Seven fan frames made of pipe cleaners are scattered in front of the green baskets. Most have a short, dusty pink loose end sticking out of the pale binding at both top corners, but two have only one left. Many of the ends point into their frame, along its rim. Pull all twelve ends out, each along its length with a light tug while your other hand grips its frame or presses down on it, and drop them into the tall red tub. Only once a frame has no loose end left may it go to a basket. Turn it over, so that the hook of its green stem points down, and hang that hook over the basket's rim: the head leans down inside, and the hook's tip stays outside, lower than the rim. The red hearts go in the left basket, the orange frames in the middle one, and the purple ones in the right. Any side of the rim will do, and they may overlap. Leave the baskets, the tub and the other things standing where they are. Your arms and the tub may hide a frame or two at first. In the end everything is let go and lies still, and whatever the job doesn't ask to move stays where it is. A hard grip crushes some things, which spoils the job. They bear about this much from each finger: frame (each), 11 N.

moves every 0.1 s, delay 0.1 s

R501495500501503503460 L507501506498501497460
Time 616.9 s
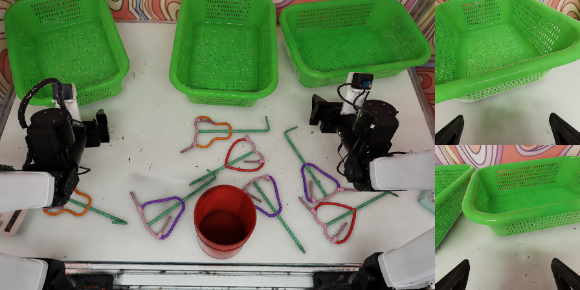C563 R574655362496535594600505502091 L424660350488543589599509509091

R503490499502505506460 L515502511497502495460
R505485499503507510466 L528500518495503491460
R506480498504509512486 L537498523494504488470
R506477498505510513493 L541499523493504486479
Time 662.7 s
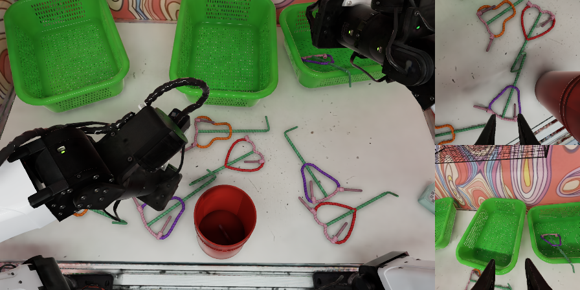C563 R543590358476546585597514520033 L479637298524591534583499444022

R497457474515503513500 L484524490492509509500
R499457472515503514500 L485524488491510508500
R497458466515502516500 L484526486490511509500
R498454462516501517500 L484527483490512508500
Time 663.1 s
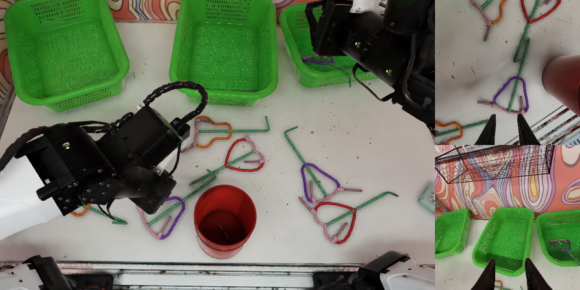C563 R539582350471535589595521523033 L476641297520594527577502437022

R501452461517501519500 L486527481490512508500
R503455463516501519500 L488525480490512507500
R505458462515500520500 L490524481490511507500
R507459462515500520500 L490525481490511506500
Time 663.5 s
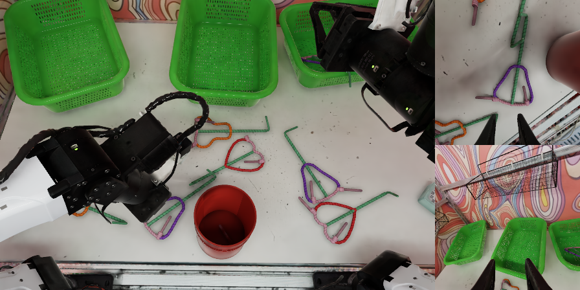C563 R536572338464518591590531530033 L473647293516597518570502428022

R509462465513500519500 L491524482491509506500
R512463465512500520500 L491525483492508505500
R514467467511500520500 L492524485493507504500
R514472469509500519500 L493524487494506503500
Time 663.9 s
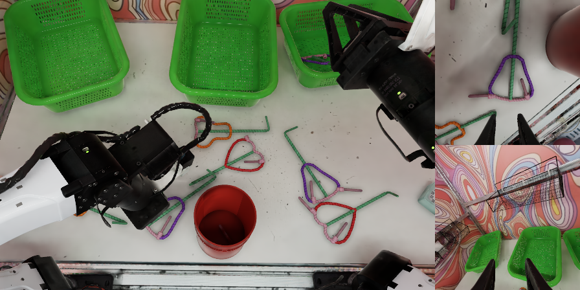C563 R536564327459502591583541537033 L471652290513599511564500423022

R513476476508501516500 L495519490495505502500
R513478480506501515500 L497518492496503501500
R513483484505501513500 L497517493497502501500
R513485484504501512500 L496518493497502501500
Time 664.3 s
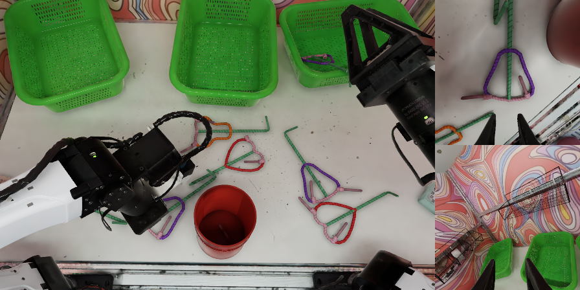C563 R538559320457490590577548542033 L470656288512599508560499420022

R512487486504501511500 L496516493497502501500
R512486486504501510500 L496515494497502501500
R512487488504501509500 L496514494497501501500
R512487487504501509500 L496515494497501501500
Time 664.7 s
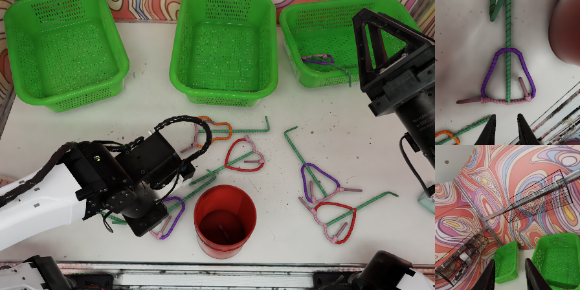C563 R539556316456485589573552545033 L470658287512599507559499420022

R511489488503500509500 L495515493497501501500
R509491490502501508500 L495513493497501501500
R509491493502501507500 L495510494497500501500
R508492494502501505500 L496509494497500501500
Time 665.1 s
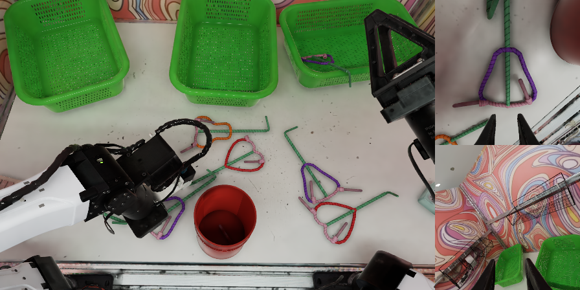C563 R540555314456481588570555546033 L470660287512599506559498419022

R509494495502502504500 L496508494497500502500
R509494495502502504500 L495508494497500502500
R509494495502502504500 L495508494497500501500
R507494496501501504500 L495506494
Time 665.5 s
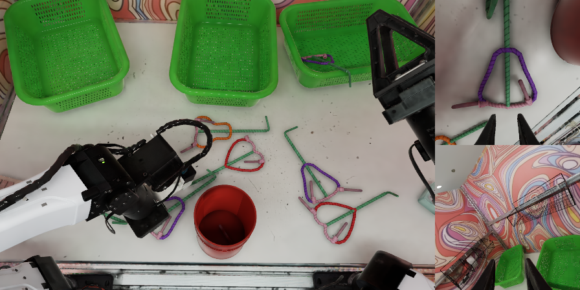C563 R541554313457480588569555546033 L470661287511599506559498419022

R504496498 L497504496
hold
hold
hold
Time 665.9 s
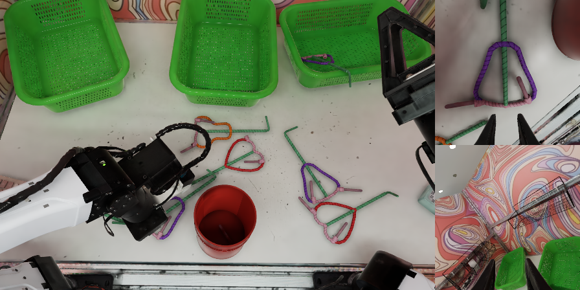C563 R542553312458478588568557546033 L469662286511599504559497419022

L500507501
L500514501
L500518502
L501518503
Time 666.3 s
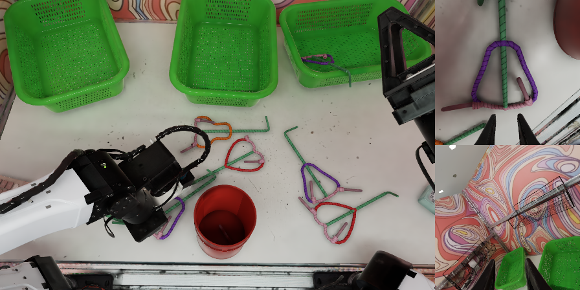C563 R542553312458478588568557546033 L469665285511599503558496419022

L503512504
L503510505
L503509505
L501509503
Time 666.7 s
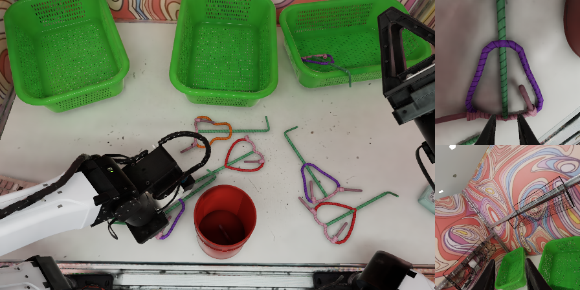C563 R542553312458478588568557546033 L469669285511599503558496419022

L501509503
L501509503
L501508503
L500508502
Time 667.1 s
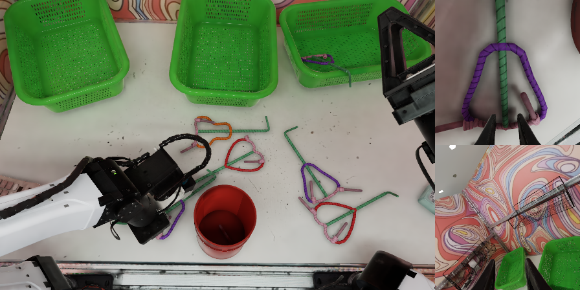C563 R542553312458478588568557546033 L469672286511599503558496419022

L500507502
L500506502
L500504502
L500502502
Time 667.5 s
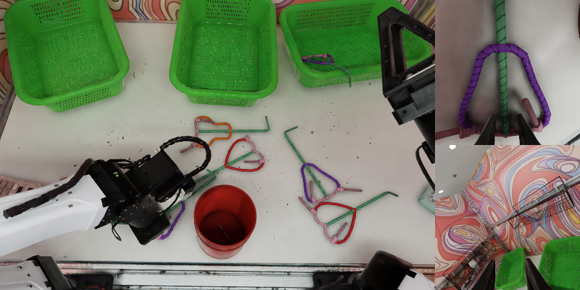C563 R542553312458478588568557546033 L469673286511599504558496419022

L499501502
L499501501
hold
hold
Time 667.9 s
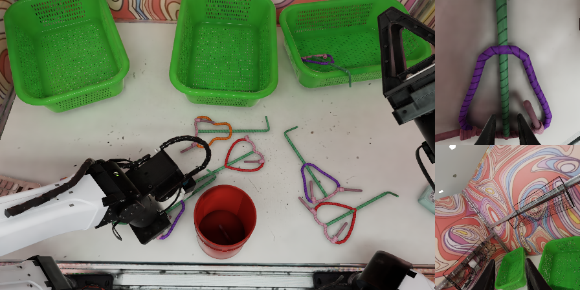C563 R542553313458478588568557546033 L469674286511599504558497419022

L499501501500499501485
L500500501500499500485
L500500500500499501493
hold
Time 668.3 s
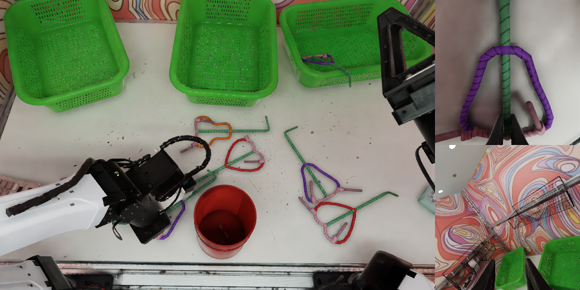C563 R542553313458478588568557546033 L469674286511599504558497419006

hold
hold
L500500500500500501508
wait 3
L499497499
L498493498
L496486495
L496478493
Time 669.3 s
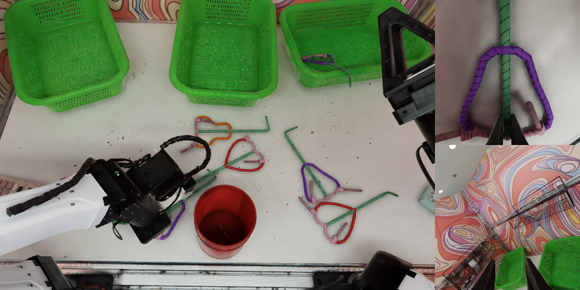C563 R542553312458478588568557546033 L469674286511599503559497419006

L497472496
L501469502502500498500
L503463509503498497500
L502457513503497497500
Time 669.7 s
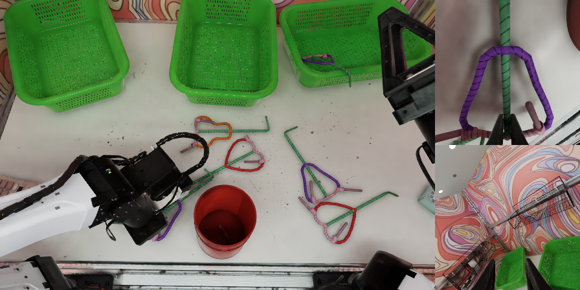C563 R542553312458478588568557546033 L468668285510599503559496419006

L502459513503496497500
R498503501 L504460518503493495500
R496507501499500499500 L506462520503491494500
R495509502498500499500 L509462523504489493500
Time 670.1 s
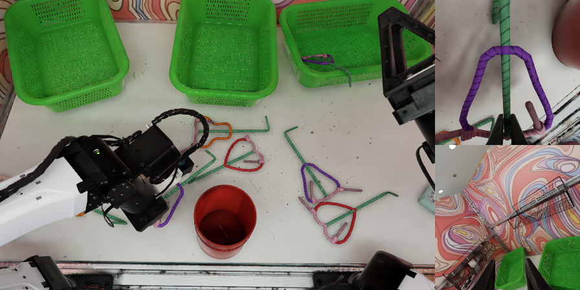C563 R542553312458478588568557546033 L470657290513599506563497422006

R491514503496499499500 L515466528505487491500
R489519504495499499500 L519472531505485489500
R489520504495499498500 L516480527503486490500
R487524505494499497500 L521480530504485488500
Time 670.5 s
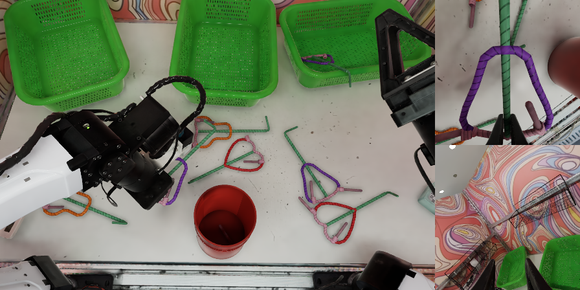C563 R541554312457479588567558546033 L474648298519597512572495431006

R487525505494498497500 L526478534505484485500
R487524505495498497500 L525479531505486486500
R486526504494498496500 L528477533504485484500
R485526502494498496500 L531476534503485482500
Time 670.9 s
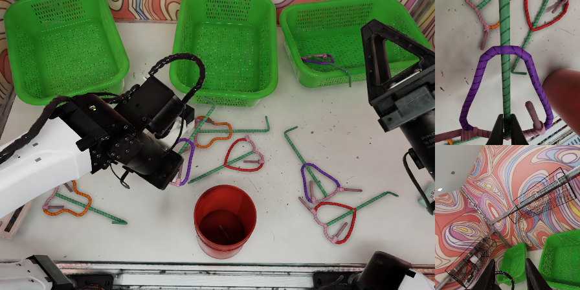C563 R539557312456482588566559546033 L480645306525595516581489442006

R487523502494498497500 L528478529503487484500
R487526503494499497500 L531476529502487482500
R487528502493499496500 L535475529500486480500
R488525502494499496500 L530477525501489483500
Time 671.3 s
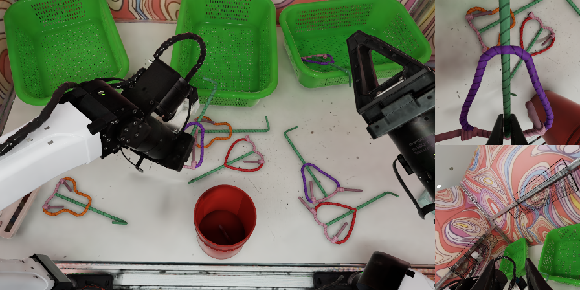C563 R537560312454485587565561545033 L488642313534592519586478454006

R490525501494499496500 L534476525499489481500
R490527501494499497500 L537475523497489479500
R489531499493499496500 L543470525494488476500
R489532498493499496500 L545466525493488474500
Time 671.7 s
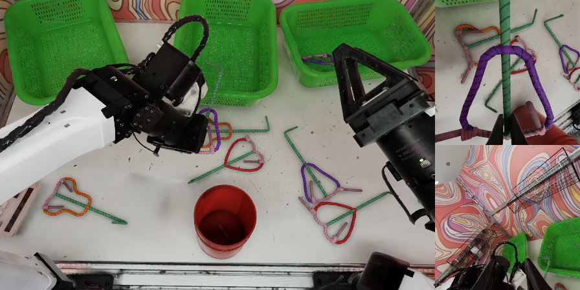C563 R534565311452489587565562544033 L497638319545587519586463466006

R492530496494499497500 L544461521492489473500
R494530496494500497500 L543458518491490473500
R495531496494500497500 L541453514490491473500
R495531497494500496500 L540449511489493472500
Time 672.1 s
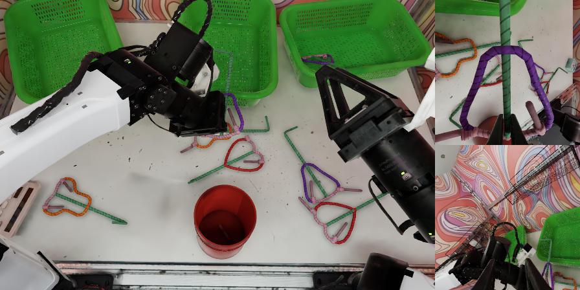C563 R532571309450494586565563542033 L509631324560579516580443481006

R495532498494501496500 L537446506488494473500
R495531498494501496500 L534444503488496474500
R496526499495501496500 L526453502491498479500
R496526500495501496500 L523452500491499480500
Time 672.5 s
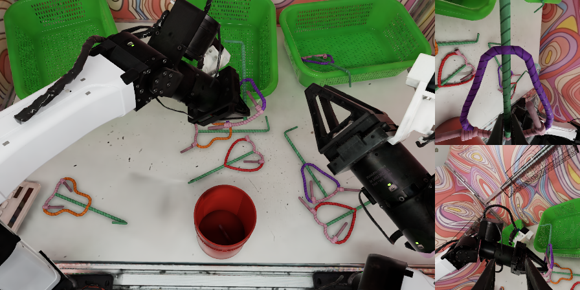C563 R530577308449499586566564540033 L518619326574566511567426496006

R495527500495501495500 L522450499490499480500
R495527499496501495500 L519453500492500482500
R494530500496501494500 L518449500491501481500
R493532501496501494500 L518446499490501481500
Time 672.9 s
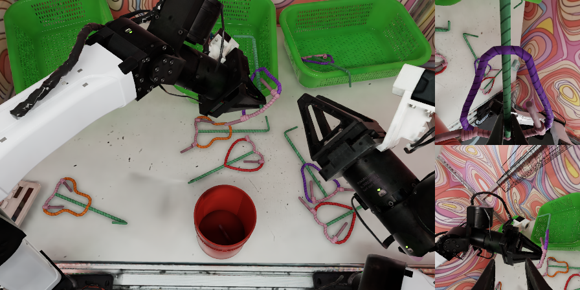C563 R529582307449503586567564537033 L523609325583556506555417508006

R494529501496501494500 L516451500492501483500
R493529502496501494500 L514449500491502483500
R492528503496501494500 L511450501491502483500
R491530504496501494500 L510451502492502484500
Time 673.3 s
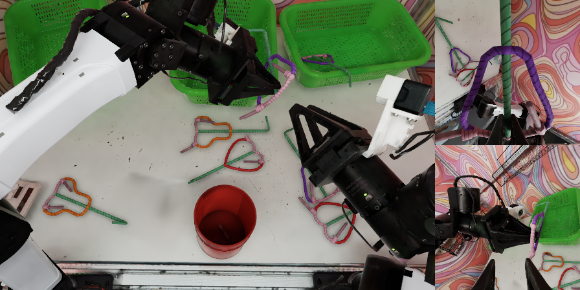C563 R528588308450508586570562535033 L527597326589545500544412519006

R492527504497501494500 L507459501494502486500
R491523507498501496500 L505468500498502489500
R491518509499501497500 L504476500500502492500
R491516511 L503479501502502493500
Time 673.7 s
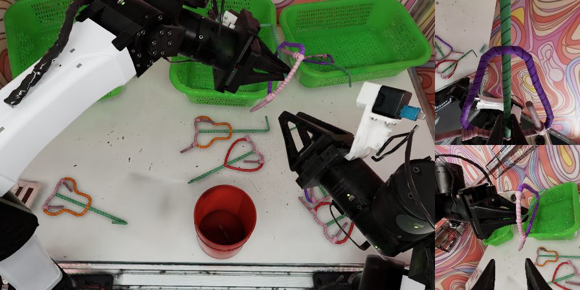C563 R526594309450513586573560533033 L529590326593537497537411527006

R491514510 L502480502503502494500
R492512508499499499500 L501481502504502494500
R491510507 L501481502505501494500
R491510506 L501482502505501495500
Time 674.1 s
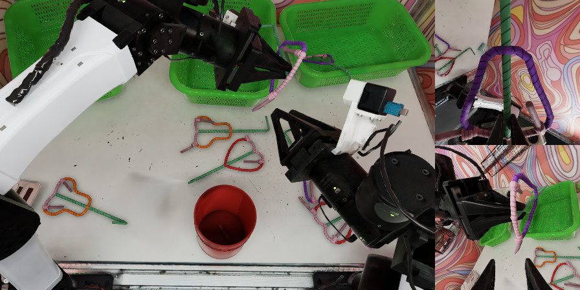C563 R524596312452515587575559531033 L529589326593536496536411529006

R491510506 L501482502505501495500
R493508505 L501483501504501495500
R495508503 L501488501503501496500
R496507501 L500494500
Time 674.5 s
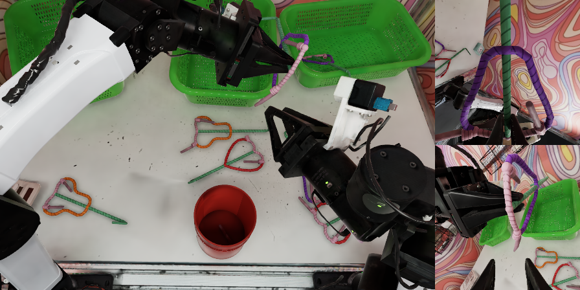C563 R523598314452516586575559531033 L529586327594533496533409527006

R497507501 L500496499
R497507500 L500498499
R497507500
R498507501
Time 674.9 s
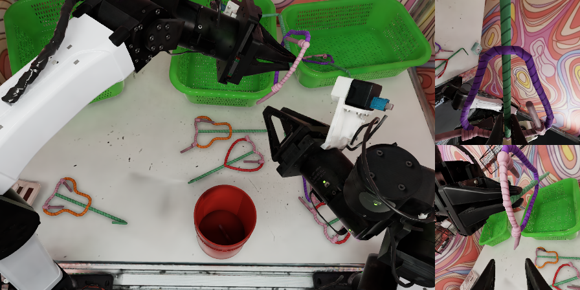C563 R522598314451516586574559531033 L530585327595532496532409526006

R498504500
hold
hold
hold
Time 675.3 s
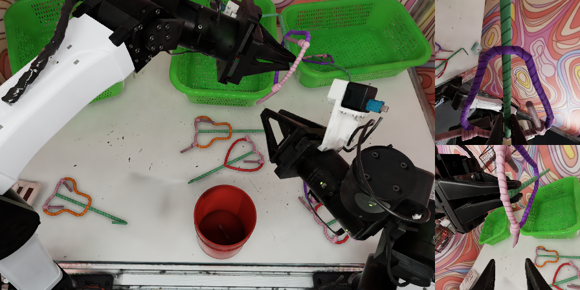C563 R522600314451516586574559532033 L530585327595532496532409526006

hold
hold
R500503507499501500500
R499504513498501502500
R497504516497501503500
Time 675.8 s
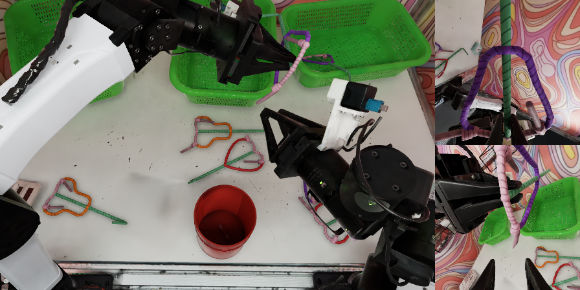C563 R522600315451516586575559532033 L530585327595532496532409526006

R495503514497500504500
R494500508498498504500
R494497506499498505500
R495493506500499505500
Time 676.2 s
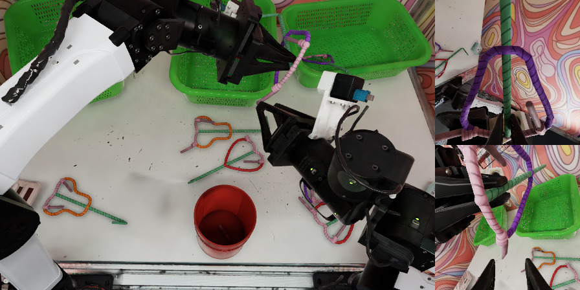C563 R521603320452519586576558529033 L530585327595532496532409526006

R495495506500499504500
R495496507500500503500
R495493507500500504500
R496492505500500504500
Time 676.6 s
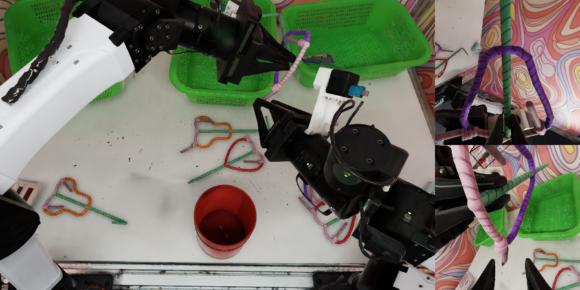C563 R520604322452519586575559529033 L530585327595532496532409526006

R497491505500500504500
R497489504501500505500
R497488504501500505500
R498488502501500505500
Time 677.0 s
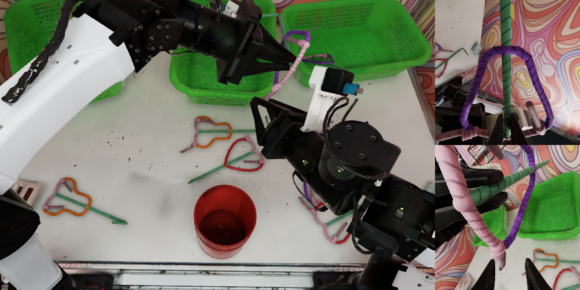C563 R519605323452519585575559529033 L530585327595532496532409526006

R499488502501500504500
R500488501501500504500
R500489501501500504500
R499489501500500504500
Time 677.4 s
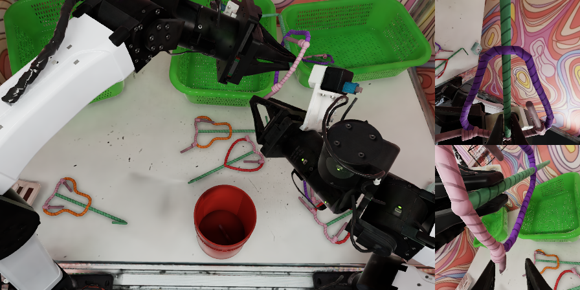C563 R519605323452519586575559529033 L530585327595532496532409526006

R499491500500500503500
R500493500
hold
R500503500
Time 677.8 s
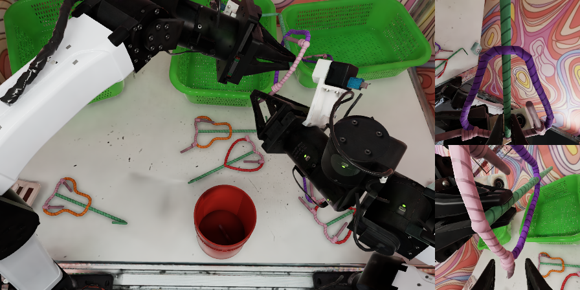C563 R518601324451516586573562530033 L529585327595531496531409526006

R500503500
R500503500
R500503500
R500503500
R500502500
R500503500
R500502500
hold
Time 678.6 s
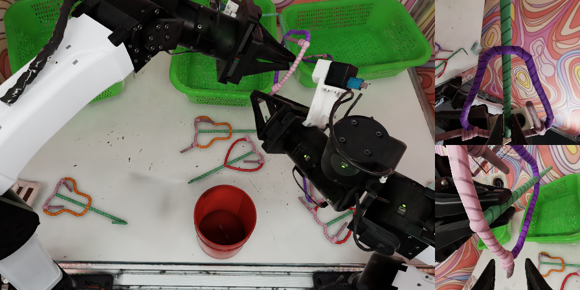C563 R518602324451517586573562529033 L529585327595532496532409526006

hold
hold
hold
hold
R500500500500500500472
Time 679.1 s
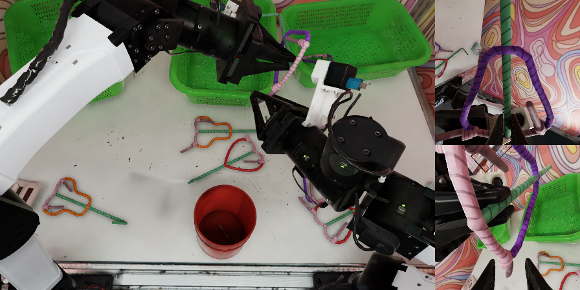C563 R518602324451517586573562529033 L529585327595532496532409526006

R500500500500500500472
R500500500500500500488
hold
hold
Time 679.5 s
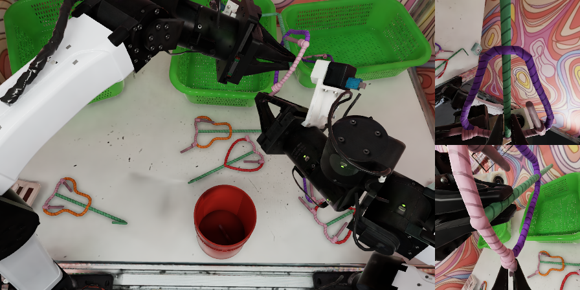C563 R518602323451517585573562530005 L529585327595532496532409526007

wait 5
R498504500
R495508499
R491513498
R488518498
R485523496
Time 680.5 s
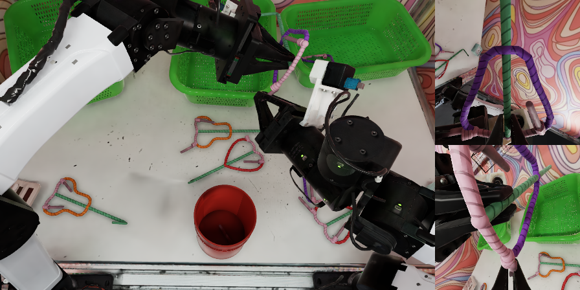C563 R517602324452516586573562529005 L529585327595532497532409526006

R485526495
R485528494499498498500 L502497499
R487528493498497497500 L503496499502502498500
R486530492497495495500 L503495499503502498500
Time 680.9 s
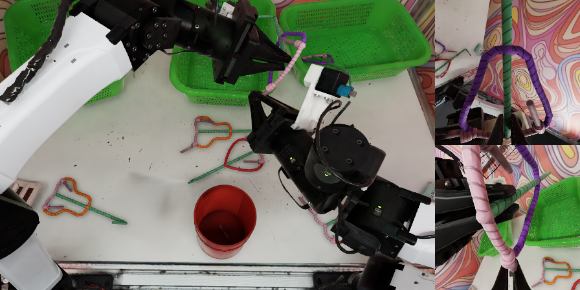C563 R516603325456511589571564528005 L528586328594534497533410528006

R485533491495494494500 L503495499502502498500
R484536491495494493500 L503495499502501498500
R483538490494493492500 L503495499
R482541489494493491500 L503495499
